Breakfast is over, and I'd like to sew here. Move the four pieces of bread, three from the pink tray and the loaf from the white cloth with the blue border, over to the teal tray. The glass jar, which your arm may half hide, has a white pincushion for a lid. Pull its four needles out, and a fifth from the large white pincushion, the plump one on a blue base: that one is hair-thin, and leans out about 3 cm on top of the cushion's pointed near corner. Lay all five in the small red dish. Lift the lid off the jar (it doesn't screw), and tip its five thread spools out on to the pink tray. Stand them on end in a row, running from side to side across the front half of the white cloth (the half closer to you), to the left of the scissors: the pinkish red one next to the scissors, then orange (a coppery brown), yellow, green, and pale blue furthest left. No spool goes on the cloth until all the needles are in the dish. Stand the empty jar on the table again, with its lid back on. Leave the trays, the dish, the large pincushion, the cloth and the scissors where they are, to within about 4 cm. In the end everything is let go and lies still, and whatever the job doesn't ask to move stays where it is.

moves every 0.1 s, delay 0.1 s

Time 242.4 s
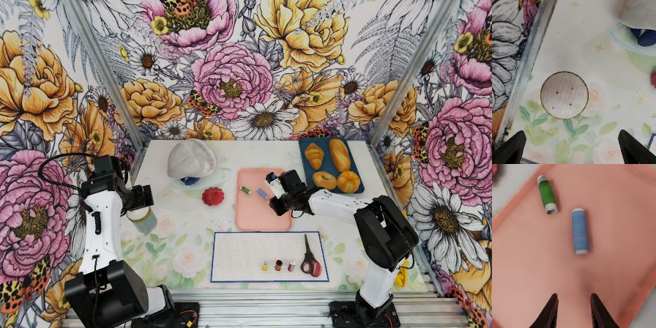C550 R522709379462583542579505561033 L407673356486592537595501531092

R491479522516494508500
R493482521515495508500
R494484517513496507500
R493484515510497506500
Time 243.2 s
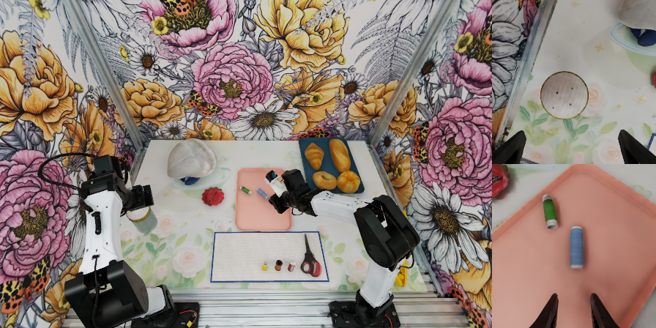C550 R521707382457577547575501566033 L407673356486592537595501531092

R495488510506500505500
R497490507505500504500
R498493504503500502500
R499496502
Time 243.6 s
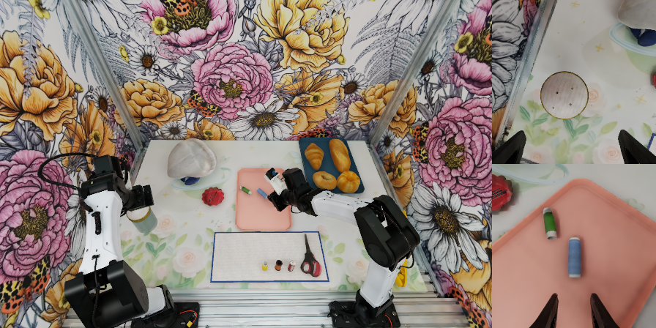C550 R520705385454573551575501567033 L407673356486592537595501531092

R499497501
R500497500
R500497500
R500498500
R500498500
R500498500
R500498500
R500498500
R500498500
R500498500
R500498500
R494504505503499503500
R487511509505499505500
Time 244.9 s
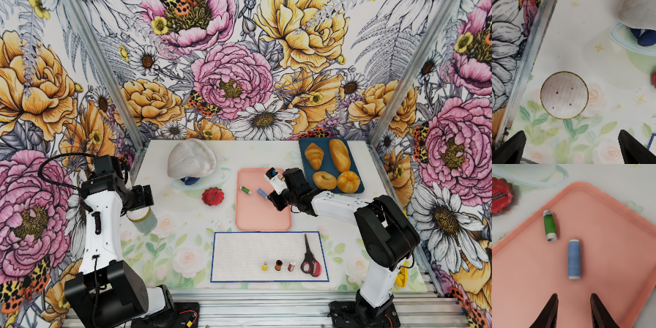C550 R520705385454572551575501567033 L407673356486592537595501531092

R484518513507499506500
R484528512506499506500
R488531509503499504500
R490527507502499504500
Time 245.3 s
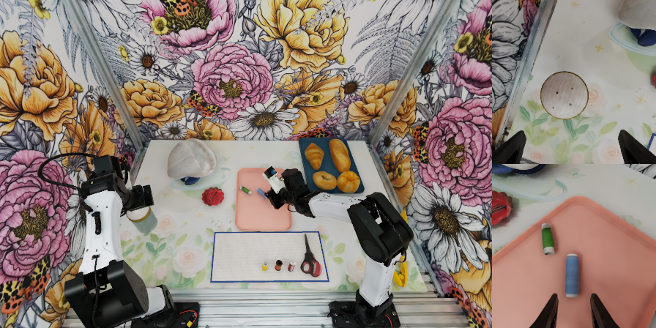C550 R517708390450566556574499567033 L407673356486592537595501531092

R490521506502500503500
R492520504501500503500
R494521501
R495522500
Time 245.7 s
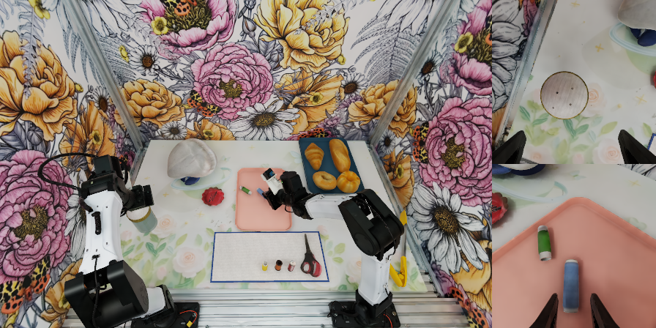C550 R515710392448563558574499567033 L407673356486592537595501531092

R495523499
R495525498
R495525498
R495522498
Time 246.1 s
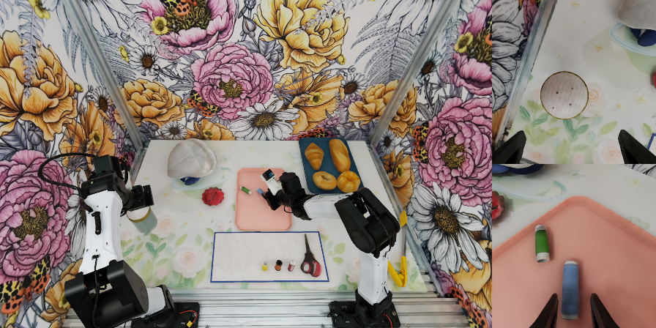C550 R515712393448562559574499567033 L407673356486592537595501531092

R496518497
R496516497498500500495
R496515497498500500495
R496516497497500500494
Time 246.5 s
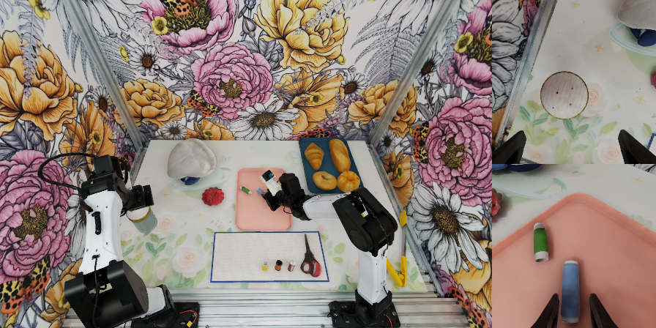C550 R515713393448562559574499567028 L407673356486592537595501531092

R497516497497500500494
R498514497497500500494
R499508498499500500494
R499502499500500501494
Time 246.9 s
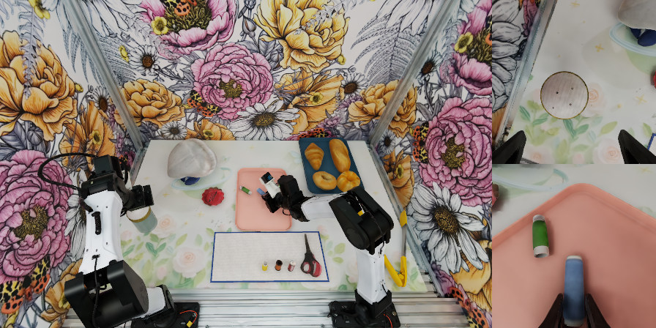C550 R514717392448564557574500567020 L407673356486592537595501531092

R499500500500500500494
R500502499500500500494
R501502499499500500495
R501502499499500500495
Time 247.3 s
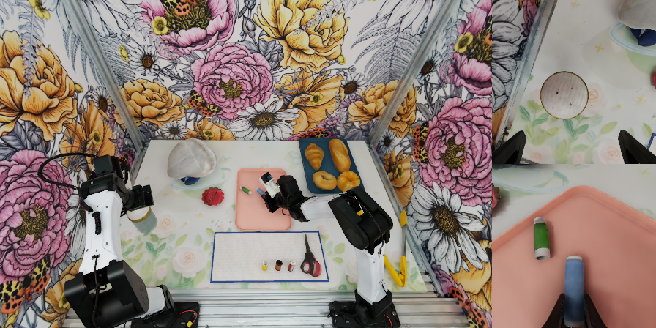C550 R513716392448563558574500567018 L407673356486592537595501531092

R501502499499500499507
R501502499
R501502499
R501502499
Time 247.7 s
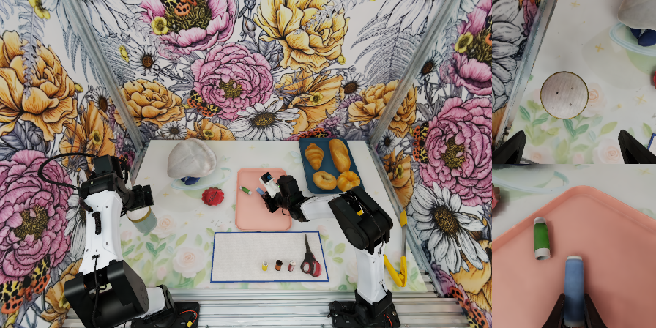C550 R514716392448563557574501567018 L407673356486592537595501531092

R501502499
R501502499
R501502499
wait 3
R501487500
R501475500
R500458498
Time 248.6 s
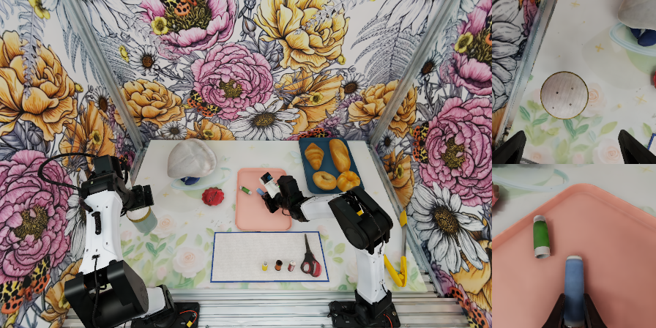C550 R514717392448564557574501567018 L407673356486592537595501531092

R499442497499501500500
R494439491495505501500
R490445484490508501500
R491465475484511499500
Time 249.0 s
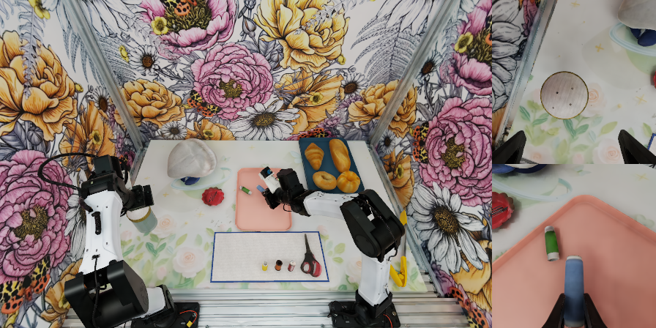C550 R511703389449568553575504566018 L407673356486592537595501531092

R495484470479514497500
R499492468477516495500
R500491469477517495500
R500488470478517496500
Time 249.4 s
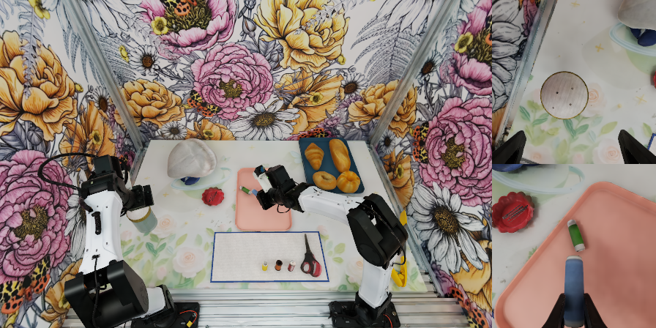C550 R507701379457580541581515557018 L407673356486592537595501531092

R500489470478517496500
R501493469477517495500
R500496468476517494500
R500500467476516494500
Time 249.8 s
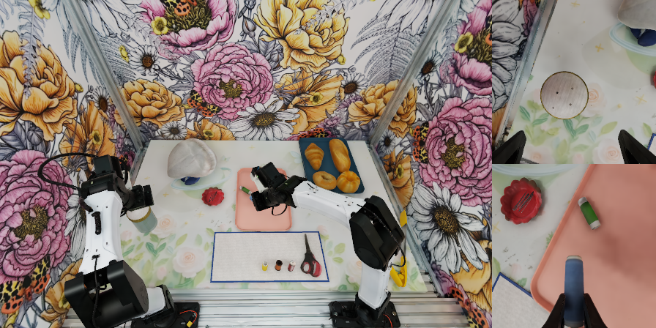C550 R504697370463588529588523541018 L407673356486592537595501531092

R500501465475516494500
R500500463475516494500
R497498463475515494500
R497497462474515495500
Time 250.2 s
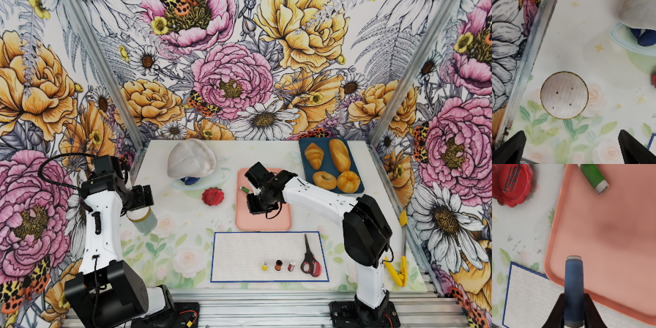C550 R501698360471595513594525524018 L407673356486592537595501531092

R497496462474515495500
R498496461474515494500
R497495461474515494500
R496495460474515494500
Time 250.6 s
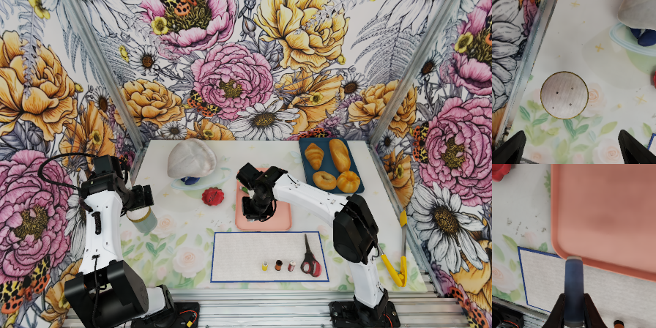C550 R498697351475597494597526505018 L407673356486592537595501531092

R497495460474515494500
R497494459474514494500
R496493459474514494500
R495492460473514494500
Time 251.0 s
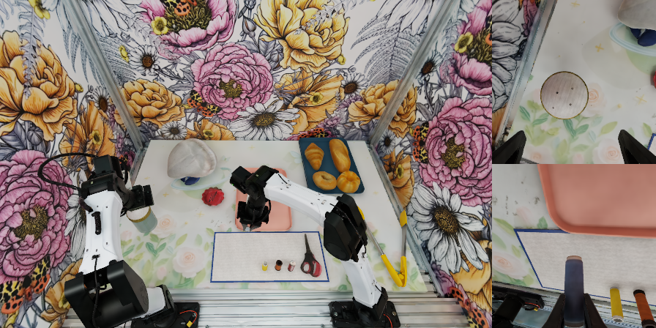C550 R495696341476594476597521488018 L407673356486592537595501531092

R495492460473514494500
R495491460473514494500
R495491459473514494500
R493494459475514495500
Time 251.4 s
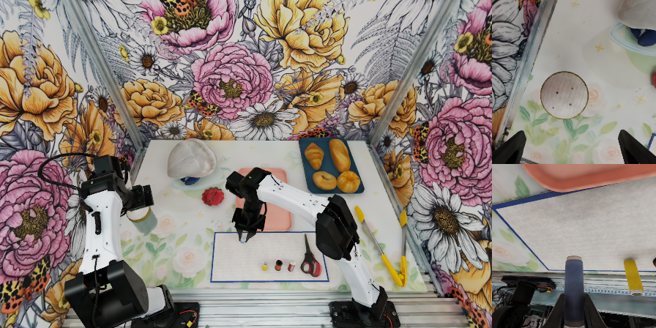C550 R491696331475587457595513472018 L407673356486592537595501531092

R492499460476513495500
R494509465482510495500
R495515473487506496500
R495516481493504498500
